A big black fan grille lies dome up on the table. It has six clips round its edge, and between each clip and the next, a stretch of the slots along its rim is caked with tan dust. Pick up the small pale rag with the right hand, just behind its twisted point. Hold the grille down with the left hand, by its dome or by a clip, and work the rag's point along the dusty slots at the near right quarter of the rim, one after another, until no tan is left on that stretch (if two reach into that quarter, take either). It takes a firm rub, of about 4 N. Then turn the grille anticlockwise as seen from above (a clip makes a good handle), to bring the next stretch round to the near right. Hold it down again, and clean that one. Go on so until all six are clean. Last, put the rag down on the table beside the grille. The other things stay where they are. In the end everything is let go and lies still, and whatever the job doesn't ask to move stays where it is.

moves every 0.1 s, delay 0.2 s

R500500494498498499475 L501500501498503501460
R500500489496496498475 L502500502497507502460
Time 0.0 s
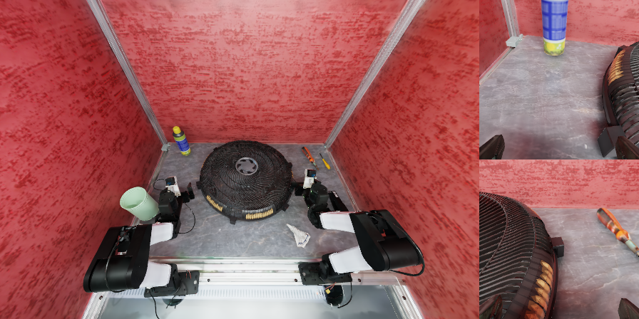C551 R583673359501530595600499499090 L428675351486530594598494517090

R500500478492493496487 L504499504494514505479
R502498470489490495500 L505494506492519507500
R501502465486488493500 L507489509492523508500
R500509462483486492500 L510489508491526509500
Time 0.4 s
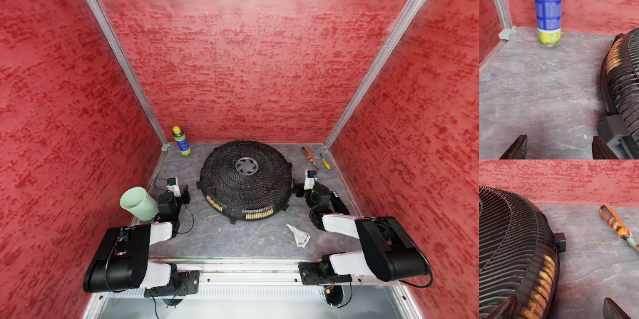C551 R583671355497533594600498504066 L428678350493537593600497509051

R498518458480485492500 L512494505490528509500
R497521456478485492500 L513498503488528509500
R497519456479484492500 L514498502488529508500
R496516457479484492500 L514498501488529508500
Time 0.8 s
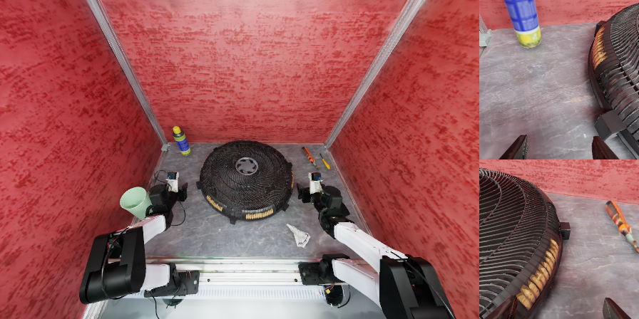C551 R584669345489544589599493516066 L429676354510545589599504486051

R496511459481484492500 L514501500487528508500
R495506459482484493500 L513507497486528508500
R493507458482484493500 L513511496485528507500
R492509456482484493500 L511513495485528507500
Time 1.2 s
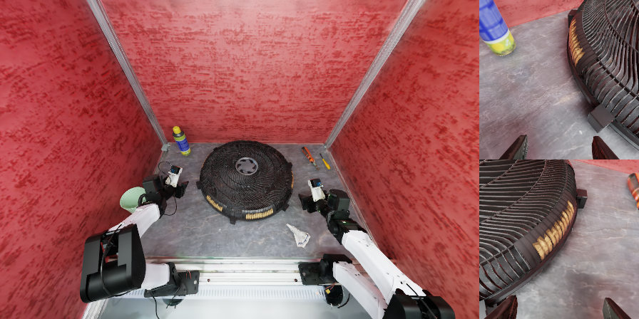C551 R584672334482559578595490530066 L431673356527555579592511462051

R490511455482483493500 L511514494486528506500
R490512455482484494500 L512515493486528506500
R489512455483484494500 L511515492486527506500
R489511455484485494500 L511514492486527506500
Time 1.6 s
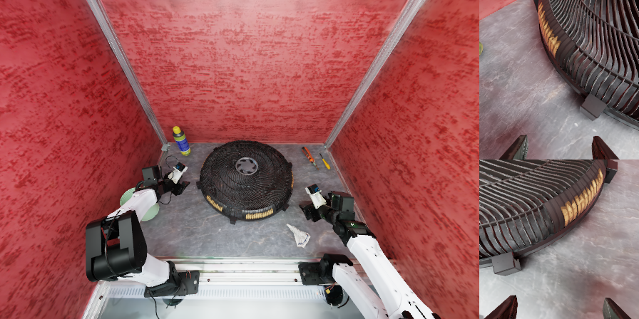C551 R582675323476572565589489545066 L433676358539567563578512439051

R488509455484484494500 L512513492486527505500
R487508455484484494500 L513513491486528505500
R492504467488489496500 L512509488489521502500
R494504469489490495500 L512509487489519502500
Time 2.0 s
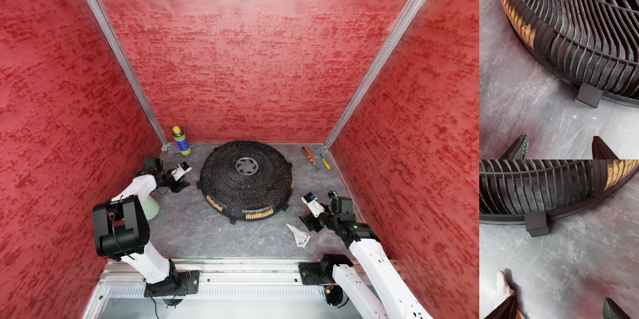C551 R578678312472583549581493558066 L434680360545577545561510421051

R496503472491491495500 L510508487489517502500
R495502472491491495500 L508507492490517503500
R497500479494494497500 L507506491491512502500
R498499482494495497500 L506506489491511502500
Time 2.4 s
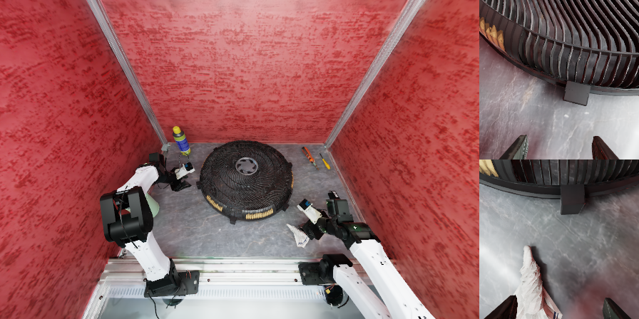C551 R576681305471588538575496566066 L436682360549582531546507411051

R499499484495495497500 L505505489492509501500
R498499484495495497500 L504504492493509501500
R498499485495495497500 L504504492493508501500
R498498486496495497500 L504504493493508501500
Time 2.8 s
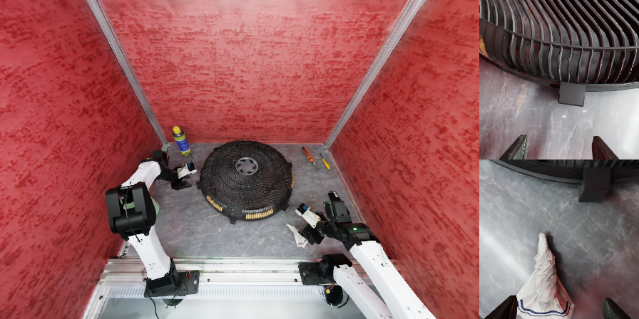C551 R575682301472590532572498569066 L436684359549584523538504407051

R499497486496496498500 L504504493493508501500
R499497486496496498500 L504504492493508501500
R500497489497497498500 L504503492493506500500
R500496491498498499500 L503502491494504499500
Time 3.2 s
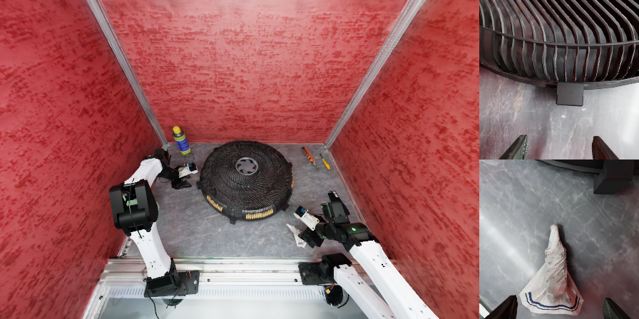C551 R574683298472592528570500572066 L437684360548586518531503405051

R500495494 L503501492495502499500
R500495495 L503501492495501499500
R500495495 L503501493496501499500
R500495496 L503501494497501499500
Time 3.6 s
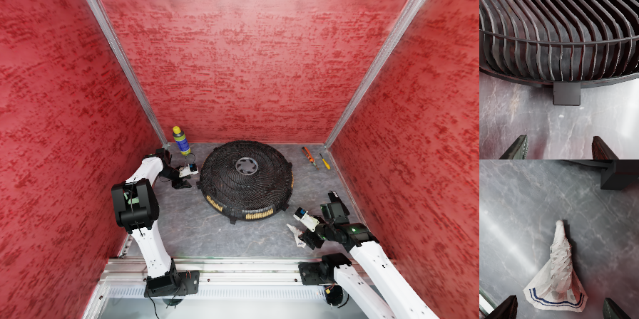C551 R574683297472592526569500572066 L437685359547587515529501404051

R500496496 L502501496
R500498497 L501500498
R500499498
hold
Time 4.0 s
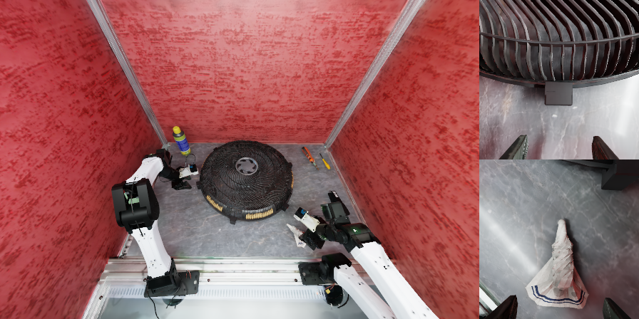C551 R574682296472593526568500573066 L437685357548587512528498404051

hold
hold
hold
hold
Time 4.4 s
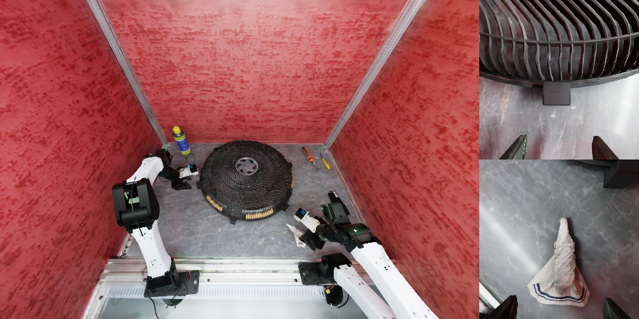C551 R574682296472593525568500573066 L437685357548587512528498404051

R495513507500500500494 L509508504
R491524512500500500494 L515515507
R490529515 L518518507
R492532513 L516524505
R492526514502503500500 L511525503498497499500
R492523512503503501500 L508523504499497499500
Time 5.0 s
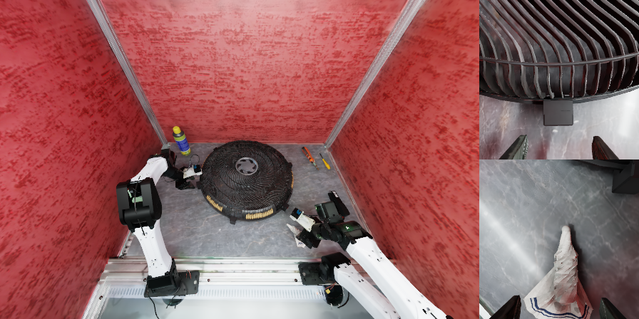C551 R571688298473594523567502575060 L443688359548587511525499403051

R494519510503503501500 L506520503499497500500
R496517508502503501500 L505516502
R497515506 L505514502
R498515504 L504514501
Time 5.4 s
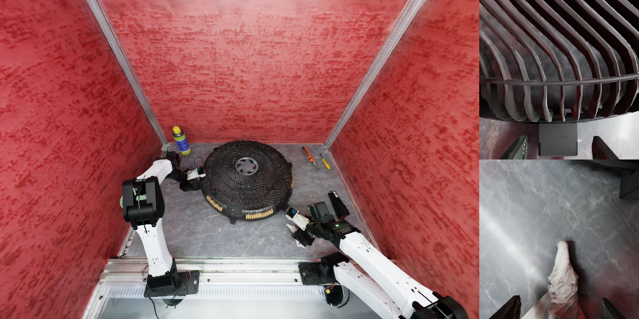C551 R569694301473593525567500574060 L445693360548587511526498403051

R499515502 L503514500
R499513500 L502512498
R499513499499501500490 L502511498
R500514499499501500490 L503512498
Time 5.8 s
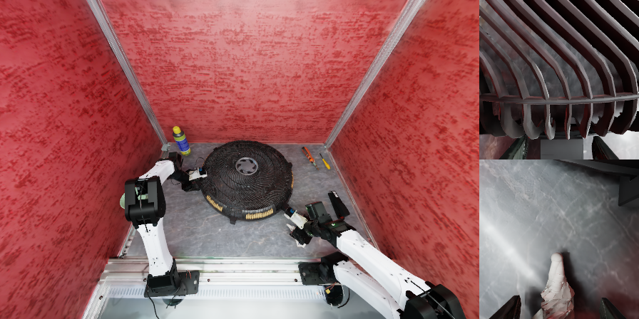C551 R568696303472593526568500574060 L446695361548587512527499404051

R501513498499501500486 L503511498498499499493
R501511497499501500491 L503510497498499499493
R501508497 L503508497
R502507496 L503506497
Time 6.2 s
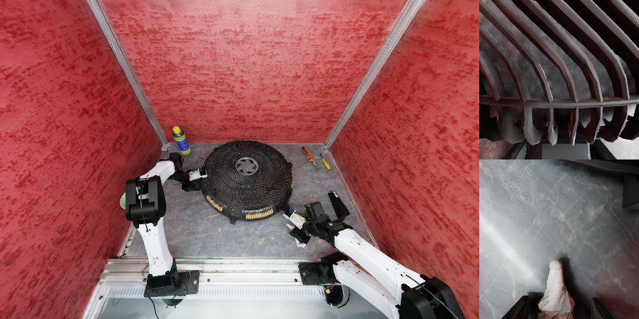C551 R568698303472593526568500574042 L446697361548587512527499404044

R502508495 L503505497
R502508495 L503505497
R502507495498501499492 L502504497499499499494
R502506495498501499492 L502503498500499499494
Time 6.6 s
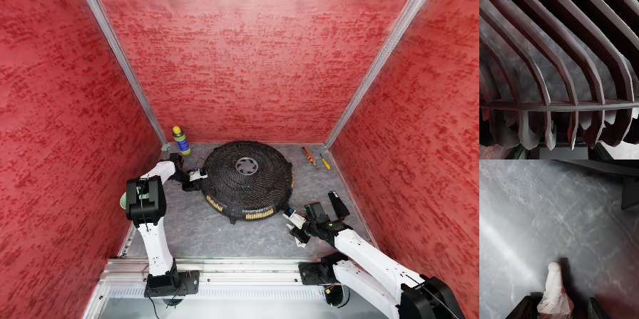C551 R568698304472592527568499573042 L446697360548587512527498404044

R503506494
R504506494498500498500
R504506494498500498500 L500497502
R504506494497500498500 L500497502
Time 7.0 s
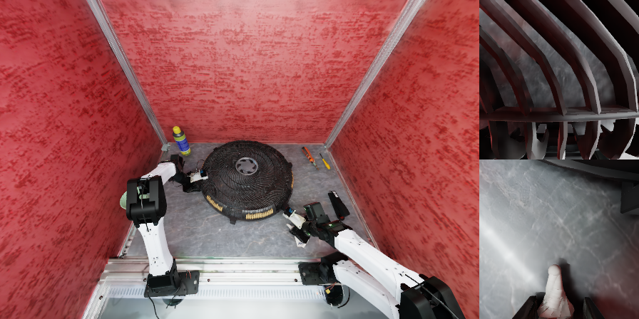C551 R567698304471592527568500573034 L447699360548587511528497404038

R504506493497500498465 L500497502501500499472
R504506493497500498465 L500497502501500499472
R504505493497500498480 L501497500500500499485
R505505493497500497480 L501497499500500499485
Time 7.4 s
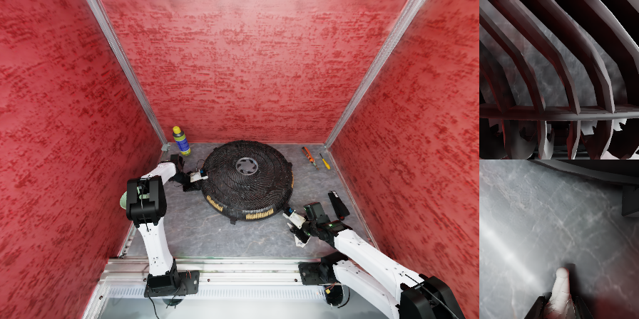C551 R567698304470591528569500573020 L447699360548587512528498404027

R505505493497500497480 L501497499500500499485
R505505493497500497490 L501497499
R504505494498499497490 L501497499
R504505494498499498490 L501497499
R504505494498499498490 L501497500
R504505494498499498490 L501497500
R504505494498500498490 L502497500
R504505494498500498490 L501497500
R504505494498499498490 L501497500
R504505494498499498490 L501497500
R504505494498499497490 L501498500
R504505494498499498490 L501498500
R504505494498499498490 L501498500
R504505494498499498490 L501498500
R504505494498499498490 L501498500
R504505494498499498490 L501498500
R504505494498499497490 L501498500
R504505494498499498490 L501498500
R504505494498499498490 L501498500
R504505494498499498490
R504505494498499498490
R505494495498499497490 L501503499
R507484496498498497490 L501507499
R512473505498496496490 L501507500
R514463518500493497490 L501507499
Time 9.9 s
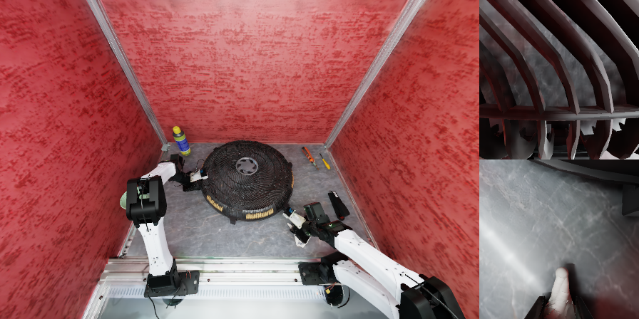C551 R568698303472593526568500573020 L447699360548587512528498404027

R512460529503492498490 L501507499
R512468534503488498490 L501507499
R513476535501486498490 L501507500
R515480537501486498490 L501507499
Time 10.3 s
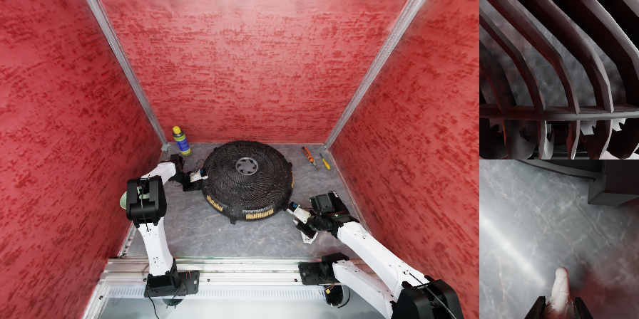C551 R574690308478595523566498575020 L447699360548587512528498404027

R514479541502485498490 L501507499
R514479544504485497490 L501506500
R514480544503486497490 L500505500
R515483545503486496490 L500505500
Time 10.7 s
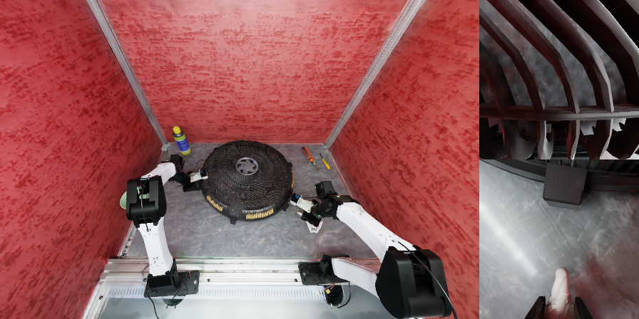C551 R581687319481597516558498582020 L447699360548587512528498404027

R516485546502487496490 L500505500
R515487545502488495490 L500504499
R514488546502488495490 L500504499
R513489546502489495490 L500504499
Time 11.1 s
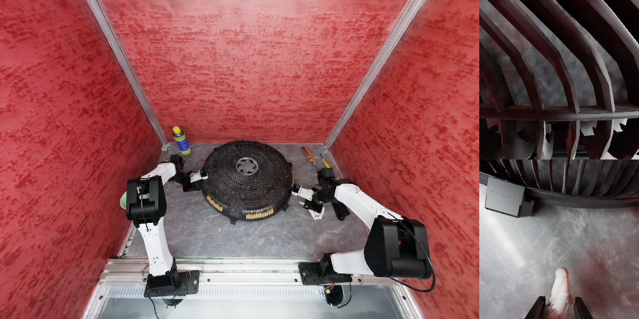C551 R586685332484598512548497588020 L447699360548587512528498404027

R513490545502490495490 L500504499
R512491546501490495490 L500504499
R512491546500490495490 L500504499
R511491545500490495490 L500504499
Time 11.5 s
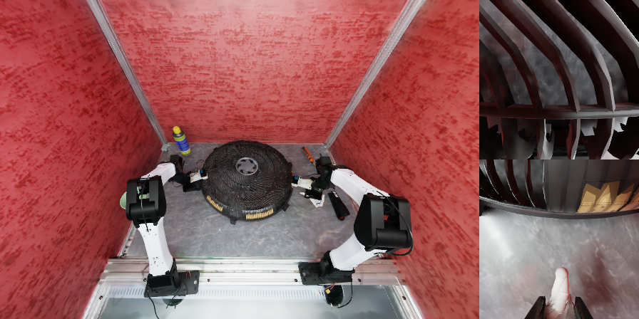C551 R590685345489599510538495592020 L447699360549586513528498404027

R508492544500491495490 L500504499
R505493541499491496490 L500504499
R503493539499492496490 L500504499
R502494527499494497490 L500504499
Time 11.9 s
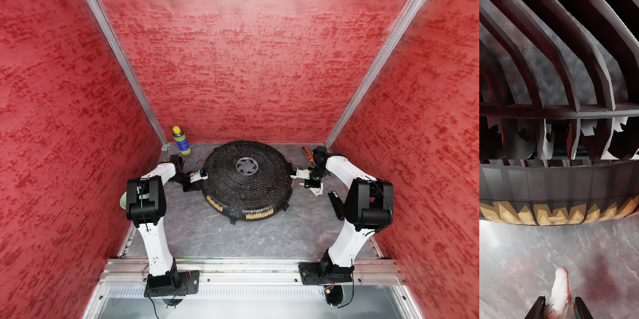C551 R593684360494599509530493595020 L447699360549586513528498404027

R500494521499495498490 L500504499
R498494518499495498490 L500504499
R497494521500495499490 L500504499
R496495519500495499490 L500504499
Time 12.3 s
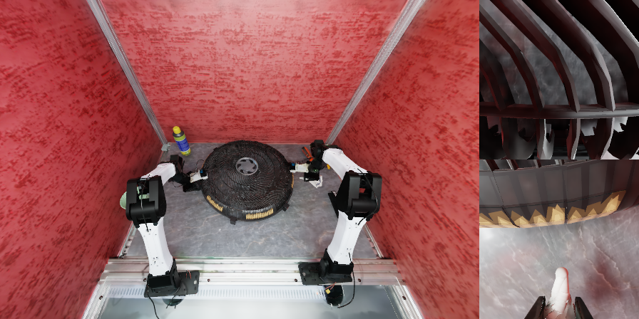C551 R595684368498600507526493596020 L447699360549586513528498404027

R497495515499496500490 L500504499
R497495514499496500490 L500504499
R497495512500497500490 L500504499
R497496511500497500490 L500504499
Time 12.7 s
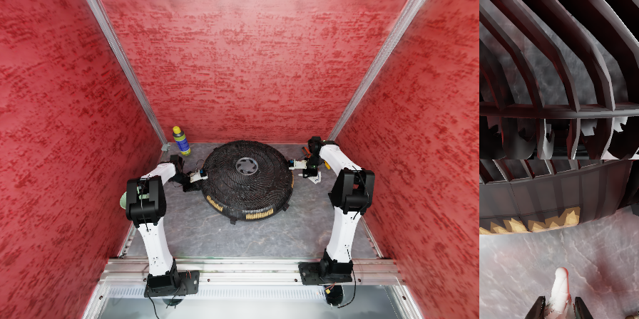C551 R594684373499600507523494597020 L447699360549586513528498404027

R496496511500497500490 L500504499
R496495512500497500490 L500504499
R496496509 L500504499
R497496505 L500504499
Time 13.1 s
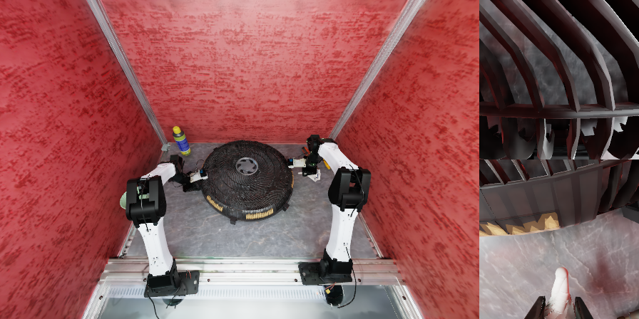C551 R594684376500600506521494598020 L447699360549586513528498404027

R497496503 L500504499
R497495504 L500504499
R497495504 L500504499
R497495505 L500504499
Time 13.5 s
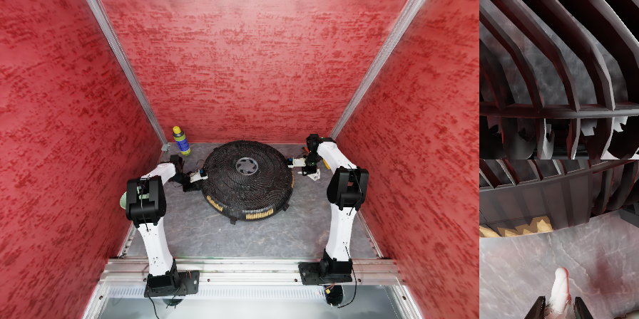C551 R594684376501600505521495598020 L447699360549586513528498404027

R497496504 L500504499
R497498502 L500504499
R497500501 L500504499
R498501500 L500504499
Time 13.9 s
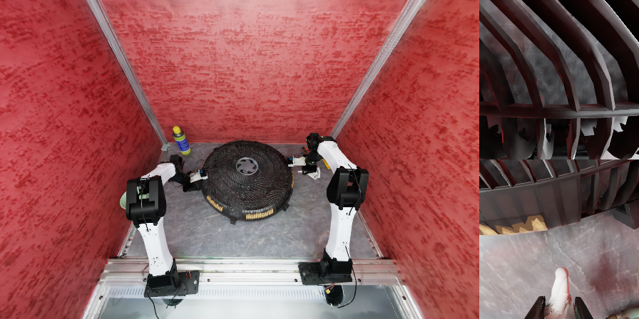C551 R594683377501600506520494598020 L447699360549586513528498404027

L500504499
L500504499
L500504499
L500504499
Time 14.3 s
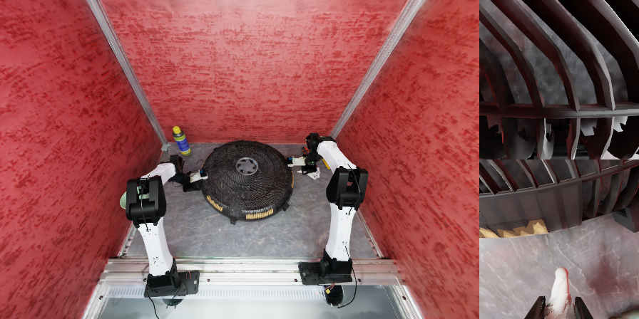C551 R594683377500600506519494598020 L447699360549586513528498404027

L500504499
L500504499
R497501499 L500504499
R493501497 L500504499
R488503495 L500504499
R485503493 L500504499
R486500494 L500504499
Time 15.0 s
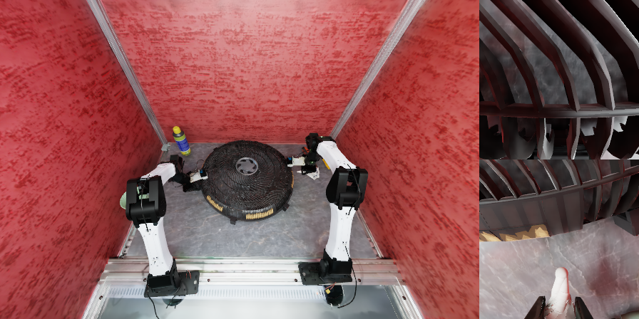C551 R592684376500600505518495598020 L447699360549586513528499404027

R490495497503502500490 L500504499
R493490500504503500490 L500504499
R493488502505503500490 L500504499
R492486503505502500490 L500504499
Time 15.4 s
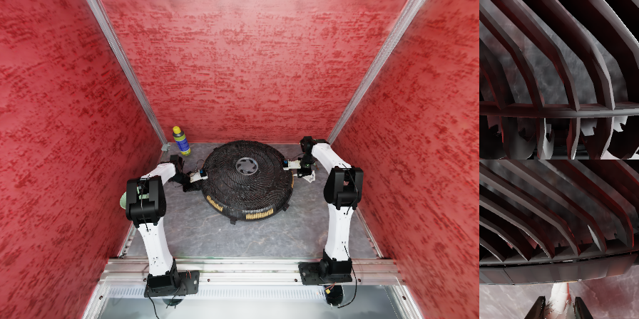C551 R588688374499600502517499599020 L447699360549586513528499404027

R489486502505502500490 L500504499
R488486502505501500490 L500504499
R488486502505501501490 L500504499
R489486502505501502490 L500504499
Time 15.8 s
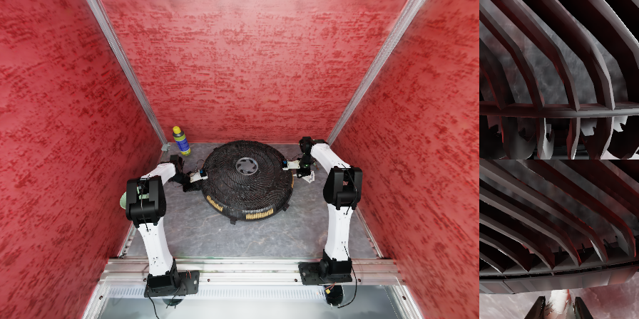C551 R588688374501600502518498598020 L447699360549586513528499404027

R489486502505501502490 L500503499
R489486503505501502490 L500503499
R489486502505500502490 L500504499
R489487503505500503490 L500504499
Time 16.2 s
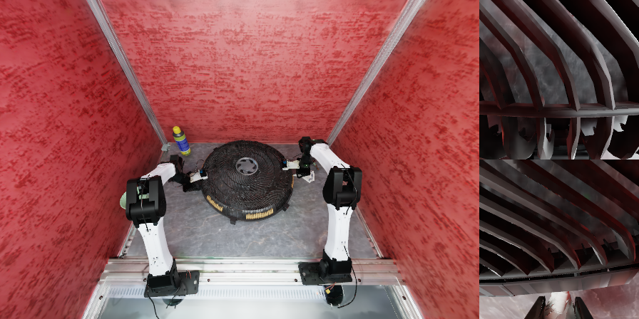C551 R588688374502600502519498598020 L447699360549586513528499404027

R489488503504499503490 L500503499
R490491503503499503490 L500503499
R491496502501499504490 L500503499
R491499502501499504490 L500503499
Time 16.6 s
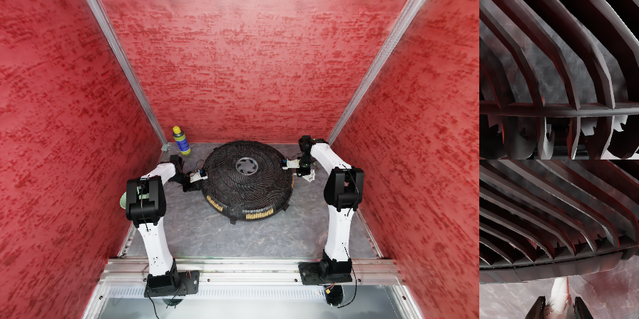C551 R587685374503600505520494598020 L447699360549586513528499404027

R492499502501499504490 L500503499
R492497500501499503490 L500503499
R492495498501499503490 L500503499
R492499493500499503490 L500503499
R492503488500499503490 L500503499
R503503478499498503490 L500503499
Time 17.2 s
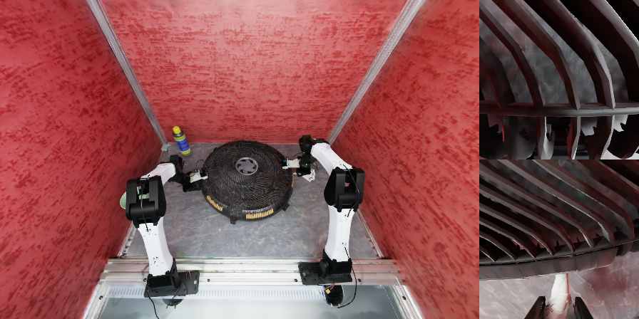C551 R587684374503600507520493598020 L447699360549586513528499404027

R515504470497499502490 L500503499
R504505472495499502490 L500503499
R494506480495499500490 L500503499
R497513486495500498490 L500503499
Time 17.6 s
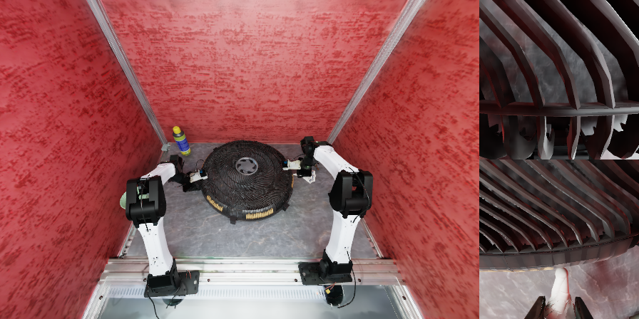C551 R585681369498599511520490598020 L447699360549586513528499404027

R501519486494501497490 L500503499
R512519475494501497490 L500503499
R521516463493500497490 L500503499
R509515464491500497490 L500503499
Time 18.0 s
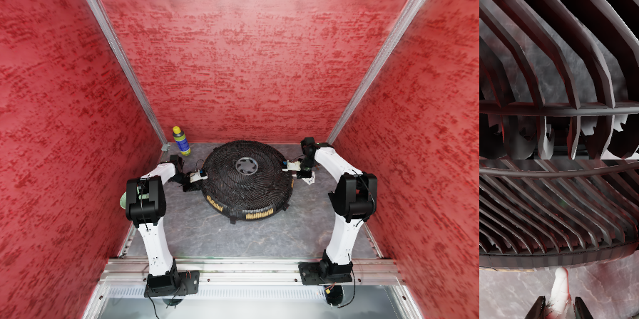C551 R583680368498599514520486597020 L447699360549586513528499404027

R498512475491500496490 L500503499
R499516486492501495490 L500503499
R502520485493501495490 L500503499
R510519473492500497490 L500503499
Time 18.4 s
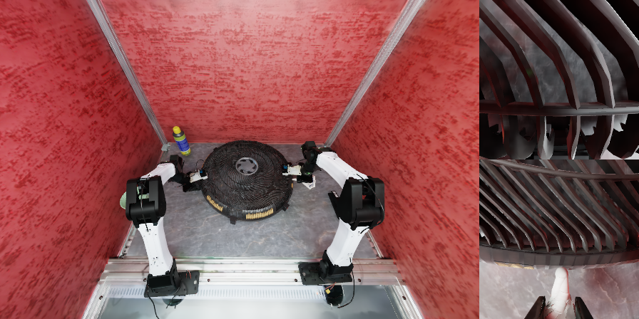C551 R582680361498599513519488597020 L447699360549586513528499404027

R518517461492500498490 L500503499
R506515464490500498490 L500503499
R495512477491500496490 L500503499
R497515488493501495490 L500503499
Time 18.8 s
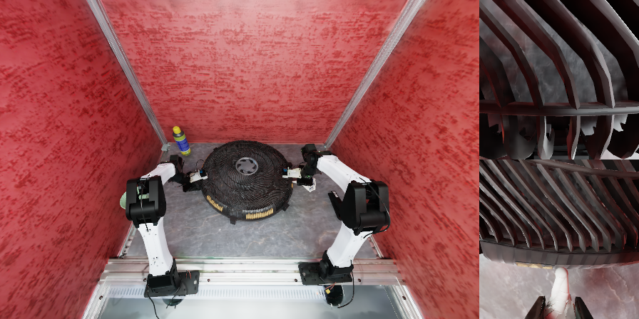C551 R581681355495599513519488598020 L447699360549586513528499404027

R500519488493501495490 L500503499
R498516482493501498490 L500503499
R497513477493500498490 L500503499
R498515474492499499490 L500503499
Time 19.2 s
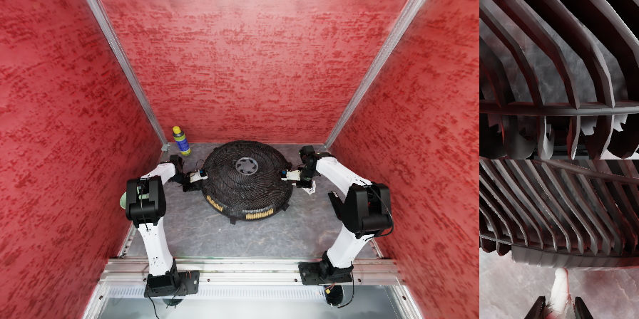C551 R580680354499599513520487597020 L447699360549586513528499404027

R502518475492499499490 L500503499
R520516477491500499490 L500503499
R535512476491501498490 L500503499
R535512476489501498490 L500503499
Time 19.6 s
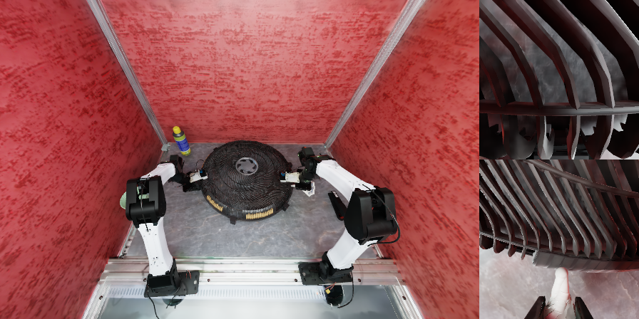C551 R578680351498599516519484597020 L447699360549586513528499404027

R546504484491501495490 L500503499
R552497496494501493490 L500503499
R555494500495501492490 L500503499
R548494502496501492490 L500503499
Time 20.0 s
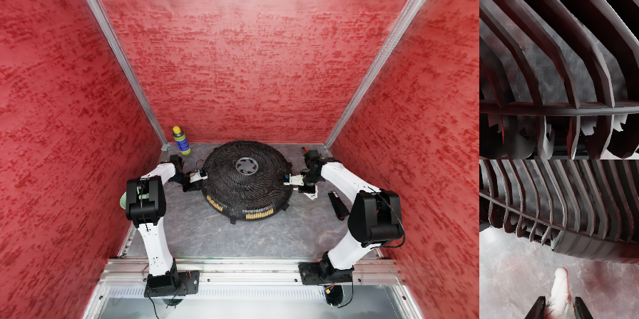C551 R583680347493599510518491598020 L447699360549586513528499404027

R542498503495501492490 L500503499
R538503502493501492490 L500503499
R538505503493502492490 L500503499
R537510502492502493490 L500503499
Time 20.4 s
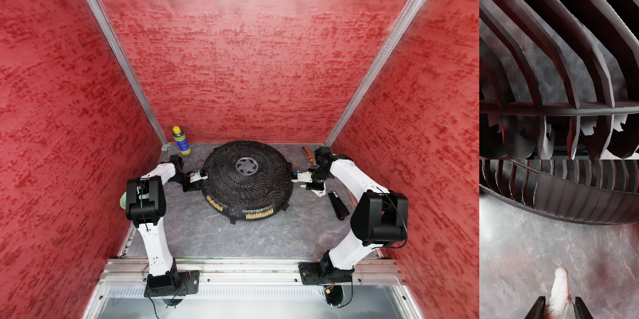C551 R590674350493599514517487598020 L447699360549586513528499404027

R535514498491502493490 L500503499
R533514498490502493490 L500503499
R533513498491502492490 L500503499
R533512499491503492490 L500503499
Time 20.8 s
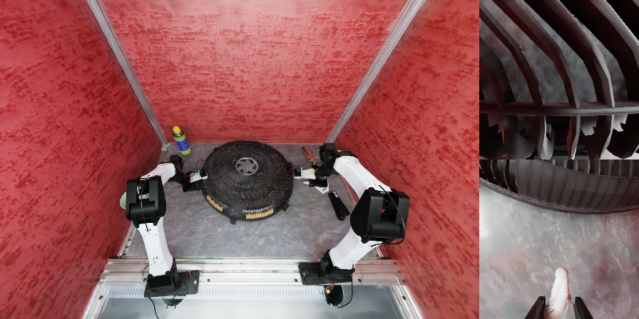C551 R593673352493599514517487598020 L447699360549586513528499404027

R534513498491503492490 L500503499
R532514496491503493490 L500503499
R530515494491503493490 L500503499
R528516492491503493490 L500503499
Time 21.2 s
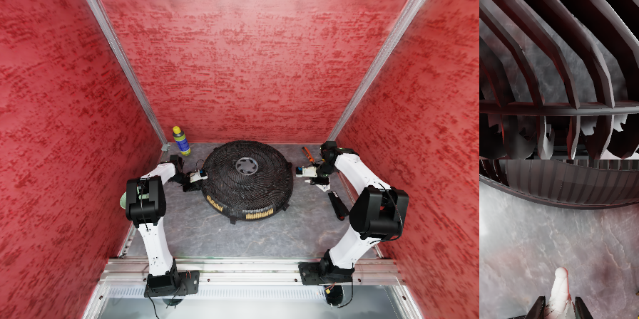C551 R595672354493599514516487598020 L447699360549586513528499404027

R527516493492503493490 L500503499
R527516493492504492490 L500503499
R527516493492504492490 L500503499
R525514494493503492490 L500503499
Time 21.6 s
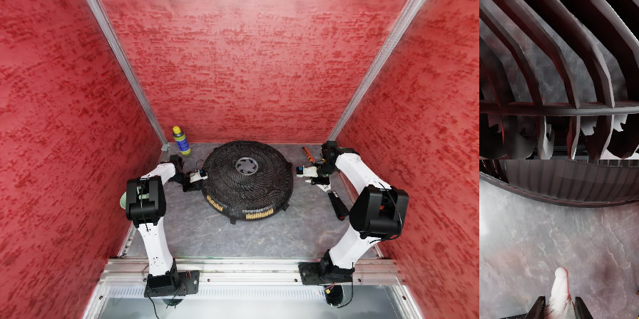C551 R596672354493599513516488598020 L447699360549586513528499404027

R518508495495502493490 L500503499
R511502497498500495490 L500503499
R506499499499500497490 L500503499
R503499500 L500503499
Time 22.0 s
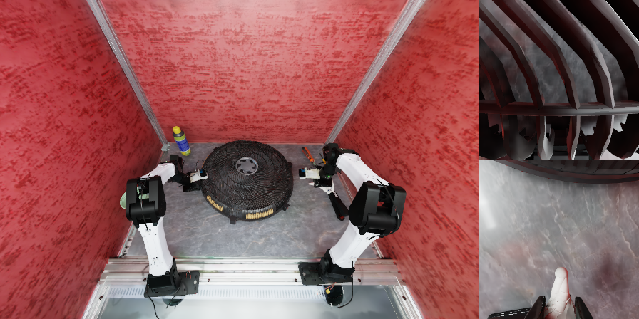C551 R601676352498600507519494598020 L447699360549586513528499404027

L500503499
L500503499
R499502499 L500503499
L500503499
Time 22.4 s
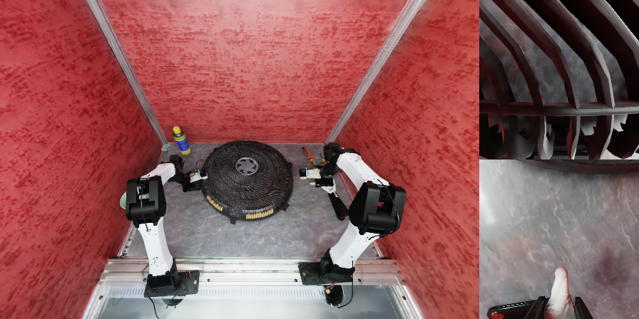C551 R602676352500600507518493598020 L447699360549586513528499404027

L500503499
L500503499
L500503499
L498498500497495501490
L497492500496491501490
L497493495495486501490
L497495490495481501490
L500495481494477501490
L501496474494475502490
L502497466494472503490
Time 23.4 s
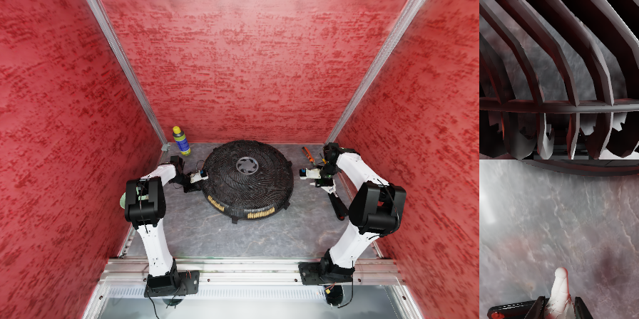C551 R602676352500600506518494598020 L449699358549585517533499406027

L504497461493470503490
L505498460493468503490
L506498461493466503490
L499498471493469503490
